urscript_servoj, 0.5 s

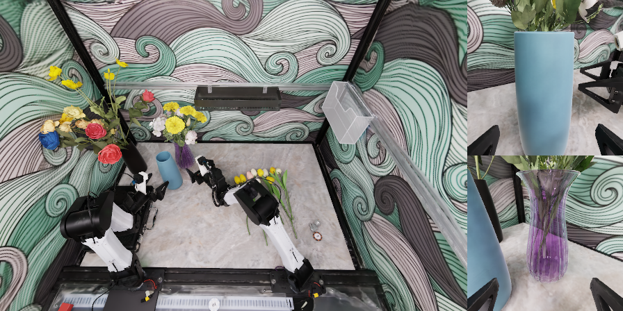R joints 42 140 82 56 -1 1, 478 131 114, 73 68 -2, 68 -73 -1, 92. L joints 15 103 18 83 41 1, 377 288 132, 89 -45 -2, -45 -89 1, 94. Camera -128 -65 886, 66 1 -75, 1 -100 0
servoj([0.7369, 2.4397, 1.4339, 0.9780, -0.0168, 0.0185]) # right
rq_move(6) # right
servoj([0.2590, 1.7959, 0.3168, 1.4407, 0.7186, 0.0127]) # left
rq_move(2) # left

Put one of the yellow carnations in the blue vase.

servoj([0.7449, 2.5606, 1.6758, 0.9179, -0.0084, 0.0060]) # right
rq_move(4) # right
rq_move(0) # left
